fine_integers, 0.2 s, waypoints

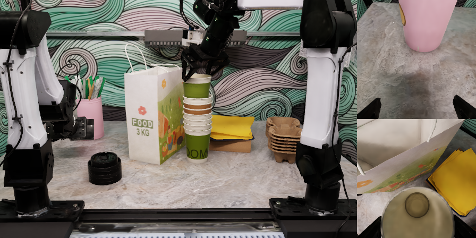R 325 -63 264, 43 32 -85, 60 -80 0, 88. L 371 328 65, 81 11 -58, 13 -99 0, 94. Camera -586 6 403, 96 -1 -28, -1 -100 0
32453,-6273,26375,-27114,-9005,-7826,8808,37070,32759,6474,-27322,-1808,-14163,9380

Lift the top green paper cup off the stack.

31954,-6657,31416,-27355,-9058,-7501,8664,37076,32760,6486,-27319,-1809,-14168,9380
